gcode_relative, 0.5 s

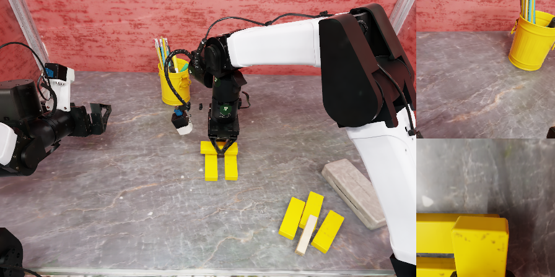R 343 -25 42, -3 2 -100, 100 1 -3, 30. L 380 285 117, 93 -22 -30, -20 -97 11, 90. Camera -123 14 495, 73 -1 -68, 0 -100 2

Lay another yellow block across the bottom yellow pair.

T1 G91 G1 X-0.7 Y-0.7 Z0.3 A-0.4 B0.2 C-0.2 S19.4
